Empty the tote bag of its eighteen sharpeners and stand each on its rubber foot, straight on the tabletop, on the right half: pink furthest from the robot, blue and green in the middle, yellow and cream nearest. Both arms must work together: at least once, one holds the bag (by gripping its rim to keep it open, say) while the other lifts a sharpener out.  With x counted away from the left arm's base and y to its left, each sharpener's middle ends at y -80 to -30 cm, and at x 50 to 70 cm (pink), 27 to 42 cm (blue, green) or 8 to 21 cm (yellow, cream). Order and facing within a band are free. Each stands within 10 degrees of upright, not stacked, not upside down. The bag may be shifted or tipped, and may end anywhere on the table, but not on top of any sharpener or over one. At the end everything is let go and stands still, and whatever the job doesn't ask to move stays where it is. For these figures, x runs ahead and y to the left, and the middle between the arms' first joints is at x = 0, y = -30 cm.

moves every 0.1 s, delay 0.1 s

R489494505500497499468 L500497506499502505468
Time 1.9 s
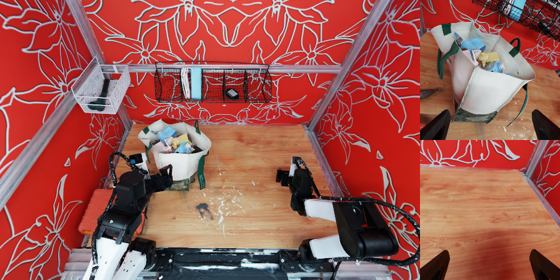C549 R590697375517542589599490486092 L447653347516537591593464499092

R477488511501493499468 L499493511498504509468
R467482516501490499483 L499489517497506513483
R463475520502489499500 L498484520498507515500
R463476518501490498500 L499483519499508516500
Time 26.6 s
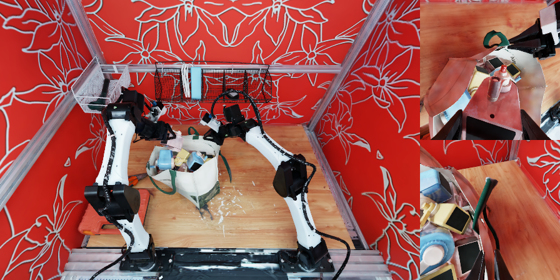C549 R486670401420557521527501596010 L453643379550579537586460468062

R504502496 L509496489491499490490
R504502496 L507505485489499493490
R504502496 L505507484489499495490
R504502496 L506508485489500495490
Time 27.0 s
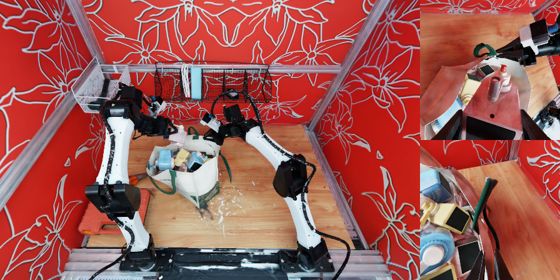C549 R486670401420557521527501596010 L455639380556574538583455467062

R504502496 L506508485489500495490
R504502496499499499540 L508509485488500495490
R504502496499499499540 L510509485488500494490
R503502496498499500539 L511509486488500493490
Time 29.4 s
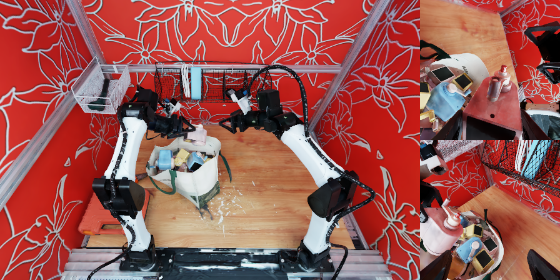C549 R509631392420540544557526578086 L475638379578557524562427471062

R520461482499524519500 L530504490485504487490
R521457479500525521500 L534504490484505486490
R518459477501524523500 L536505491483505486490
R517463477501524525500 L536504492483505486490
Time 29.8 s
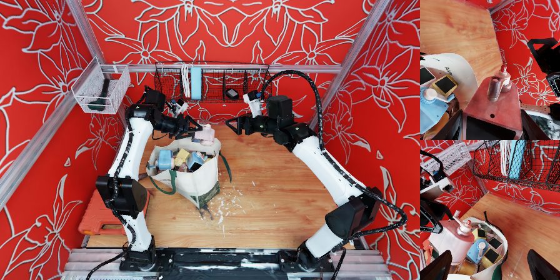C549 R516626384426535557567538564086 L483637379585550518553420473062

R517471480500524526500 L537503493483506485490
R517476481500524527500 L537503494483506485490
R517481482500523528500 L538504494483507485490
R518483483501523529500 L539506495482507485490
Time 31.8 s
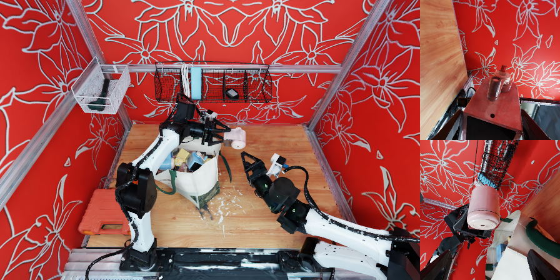C549 R526644354456495589524595518086 L512640377598518493518402496062

R504494495501504516500
R504495496501504516500
R504492496501504515500
R505490498501504513500
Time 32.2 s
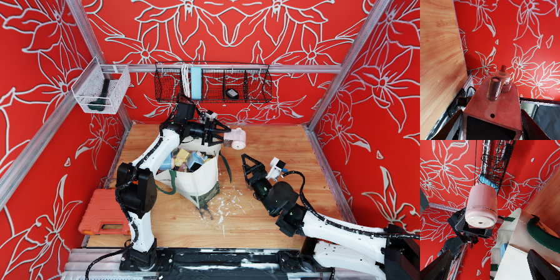C549 R525646352457492590517597517086 L512641377598518492518402496062

R506488499502504511500
R506489500502504509500 L500498500
R505490500501504508500
R505492500501503507500
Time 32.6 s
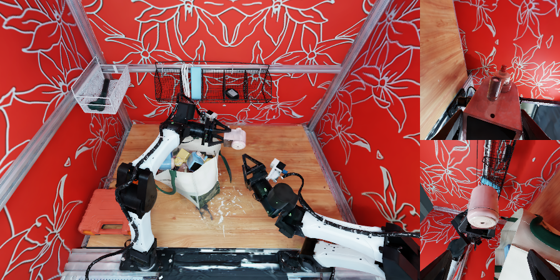C549 R526645352458490590513598517086 L512641377598518492518402496062

R504493500501503506500
R503495500501502504500
R501498500
hold
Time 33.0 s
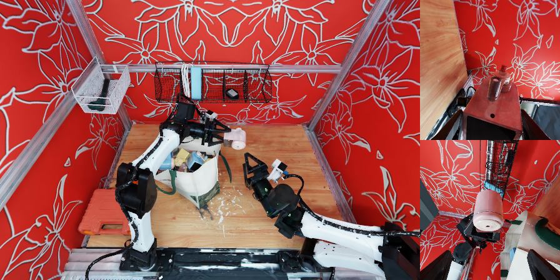C549 R527643352461486591508598518086 L512641377598518492518402496062

hold
hold
hold
hold
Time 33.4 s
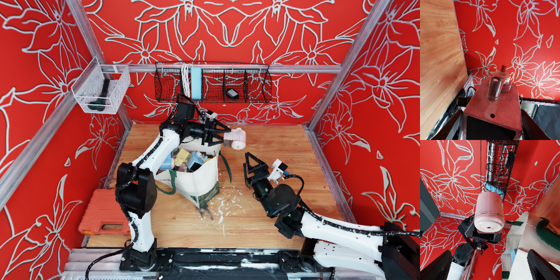C549 R527643352462486592507598518086 L512641377598518492518402496062

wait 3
R496498509499498500500
R493496518498497500500
R486492529498496500500
R483484536500496502500
R481482536501496502500
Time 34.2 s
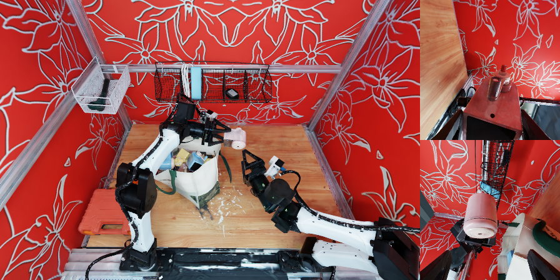C549 R525645358461490592510598515086 L512640377598518492518402496062

R481483533501496502500
R485482525502496503500
R488482520502497503500
R493485512502498503500
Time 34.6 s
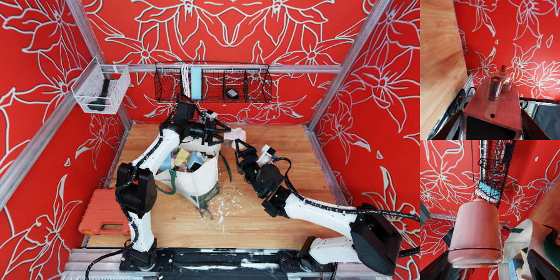C549 R520644368460491591510599514086 L512640377598518492518402496062

R496486507502498503500
R499487504502499503460
R500487503502499503460
R501492504501500501460
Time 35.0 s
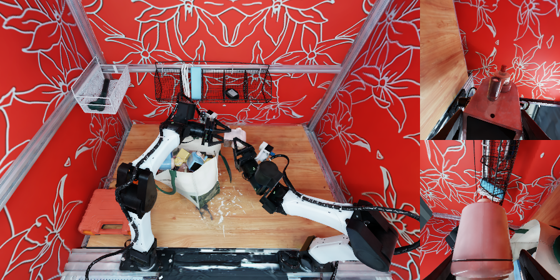C549 R518641370458489590507598516061 L512641377598519493519402496062

R502498504500500500460
R501498504500500500460
R501498503500501500460
R501498503 L500498499500501499520
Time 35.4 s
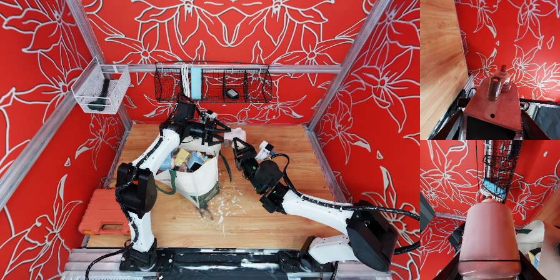C549 R518641370458488590506598516054 L512641377598519494519402496062

R501498502 L500498499500501499520
R502498502 L501499498500501500518
R501493500
R501494499
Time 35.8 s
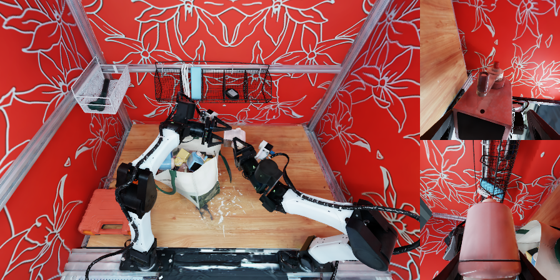C549 R518642371458490590508599515054 L512640377598518493518402495080

R501495499 L500503500
R501496499 L490502501
R501496499 L480500502
R501496499 L467499503
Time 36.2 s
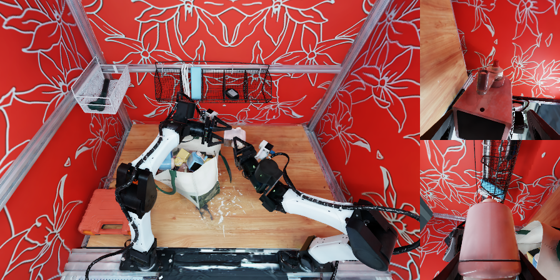C549 R518641371458489590507599515054 L512639376598518492518402494080

L458499506498499502500
R510505508499502494490 L460506510497495507505
R519508516499504490490 L469519512494492513505
R528511524499506486490 L479531509491490518500
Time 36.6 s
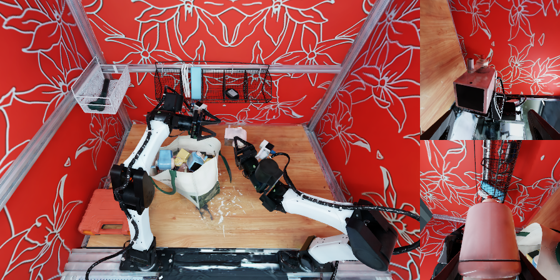C549 R520642372460491591510598514054 L500632379598519496518402489083

R529511525499505485490 L485535510492489521500
R523509522499503485490 L486535511493488521500
R521510522498502485490 L486534512495488522500
R521511523497502484490 L485534513495487522500
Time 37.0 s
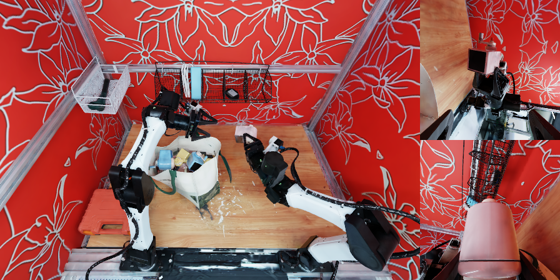C549 R532647381470499595526596509054 L497635380595532503532405493085

R521512523497501484490 L485531513496488522500
R522514523496501484490 L484532512497488522500
R521515523496501483490 L485531510498488523500
R520515523496500484490 L486533509497489523500
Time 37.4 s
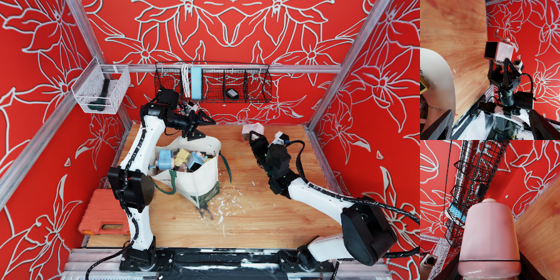C549 R541652389477509597542591502054 L494638382588546512547412496085

R521515524496500484490 L485530507498489523500
R523515524495500484490 L484528507499490523500
R522514524495500484490 L483528506499490523500
R523514524495499484490 L482527506500490523500
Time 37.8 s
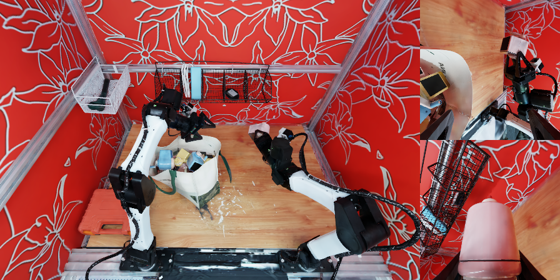C549 R551659397484520597557582493054 L492643383578560518562421499085

R523515524495499484490 L482526505500490523500
R524517524495499484490 L481526505500490524500
R524517525495498484490 L480523505501490524500
R524517525495498484490 L480522505501490524500
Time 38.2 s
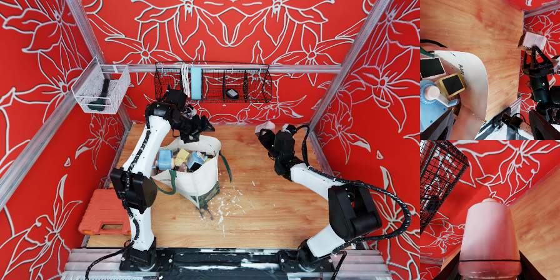C549 R561666405491529595569571485054 L490648384565572524574433501085

R525515525495498485490 L479523505501490524500
R515508517497497489490 L481520504500491519500
R515508517497496489490 L481520505500491519500
R518510519497496488490 L480520505500491520500
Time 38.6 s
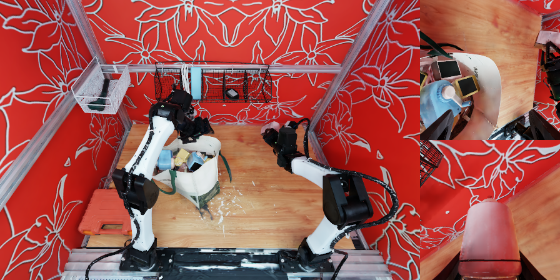C549 R569673412497537593579558479054 L488651384551581529584446502085

R524513525496497486490 L480521505500491521500
R519511519497498490490 L483518504500492518500
R519512517497497489490 L482520505499491519500
R520511518497496488490 L481522506499491520500
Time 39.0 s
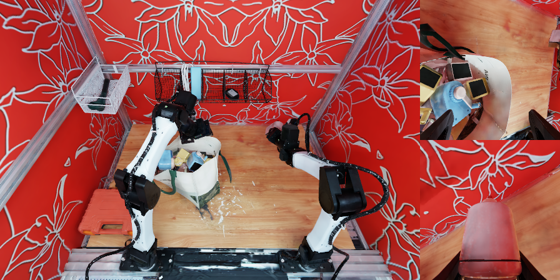C549 R577678418502543590585546476054 L486652384540586533590457503085

R526512524497496486490 L481523506500490522500
R521509519498497490490 L483524506498491519500
R521511517497496489490 L482525507498491520500
R522511518497495488490 L481525507499490521500
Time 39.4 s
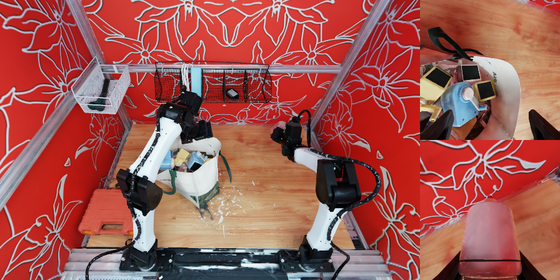C549 R586684424507547588591534475054 L485654384528589536595468505085

R527513523496495486490 L481525507499490523500
R522509517497496489490 L482521505499491520500
R523511515497496489490 L482521506499491521500
R523511516497496488490 L481522506500491522500
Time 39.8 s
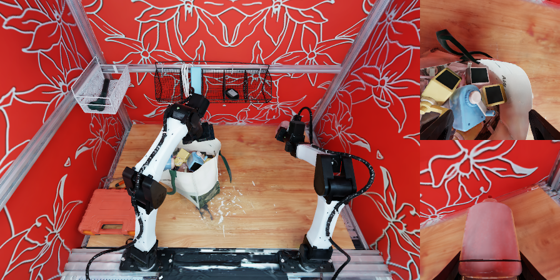C549 R595689429512550586595520475054 L484657385515591538598481507085

R528513521497495486490 L481522506500491524500
R530519518497496487490 L482524506501490528500
R528525514496496488490 L481525508502490531500
R515524509498496492490 L481524508502490531500
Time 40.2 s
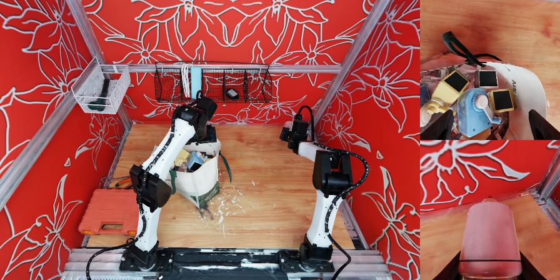C549 R604694434517552583597506477054 L484660386499591541600497509085

R505520508500496496490 L480521507502491530500
R498508506503497498490 L479515505502491524500
R497497507505498500490 L478510503501492518500
R497493507506498501490 L479507502501493513500
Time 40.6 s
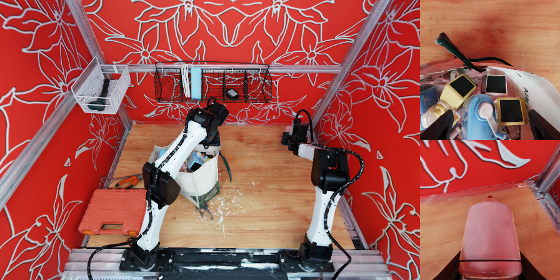C549 R607703435519556581598499478054 L484664388481589542598515512085

R497494506505499501490 L482506503500494511500
R497499505504499501490 L484508503500494510500
R497503504504499501490 L484508502500494510500
R497509503503499502490 L486509502499495509500
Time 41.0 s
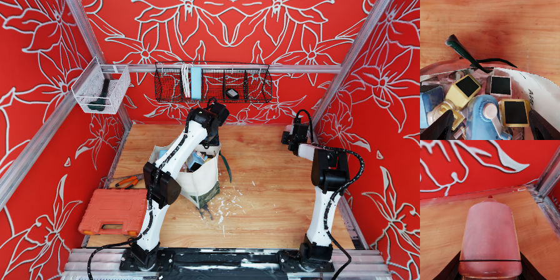C549 R607702436519554582598499479054 L482664388477587543597519514085

R496515502 L489507501499497507500
R496516500 L492505500499498505500
R496515499 L496502500
R496509499501499502520
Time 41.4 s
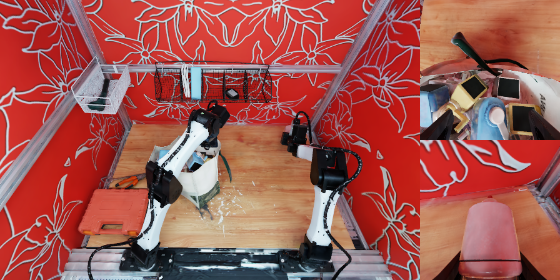C549 R607704436519553583598499479054 L480666388470586541595525517085

R496505500501499502520
R496503500501499502518
R496507498
R496509497
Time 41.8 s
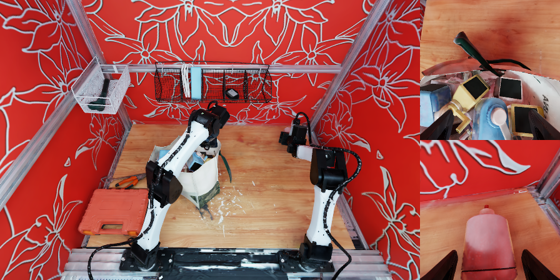C549 R607704437519551584598499479073 L479666388469586541595526517085

R496510497498499502500
R495506494
R495503491
R495494485
R496480482
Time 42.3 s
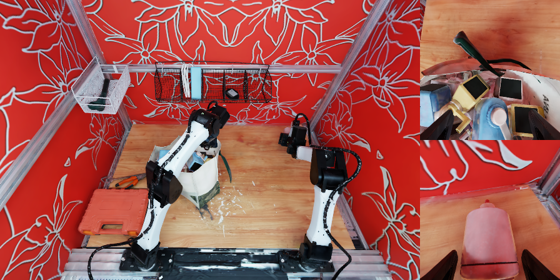C549 R607706435518553583598499479073 L479666388469586541595526517085

R496466482
R497458486503500501500
R497462488503500501500
R497474487
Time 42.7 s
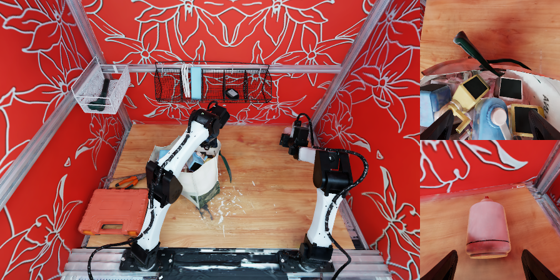C549 R606700431518552584598499479073 L479666388469586541595526517085

R497486488
R497489489
R497488490
R497485489
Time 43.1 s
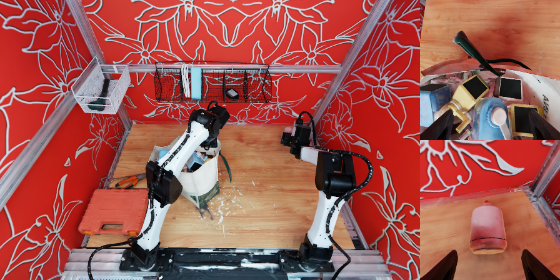C549 R606697429518552584598499479073 L479666388469586541595526517085

R497482489
R497481490
R497484491
R497487493
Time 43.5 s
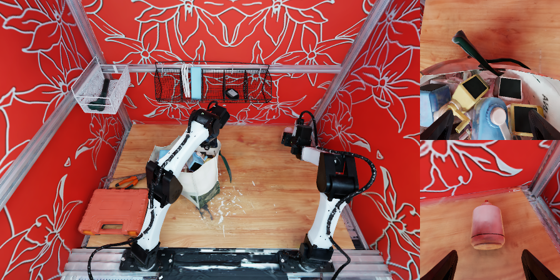C549 R606694427518552584598499479073 L479666388469586541595526517085

R497491494
R497492494
R497492495
R497491495
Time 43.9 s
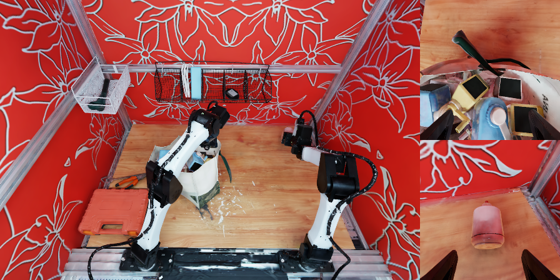C549 R606694427518552583598499479073 L479666388469586541595526517085

R497491496
R498493498
R498498499
R499503499
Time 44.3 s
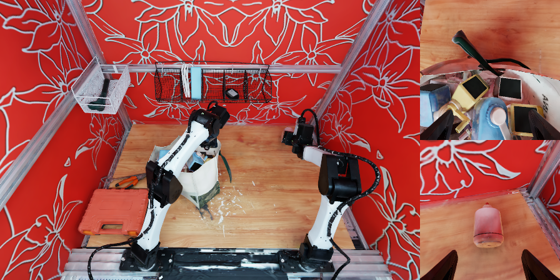C549 R606691426518552584598500479073 L479666388469586541595526517085

R499503499
R500502500
hold
hold
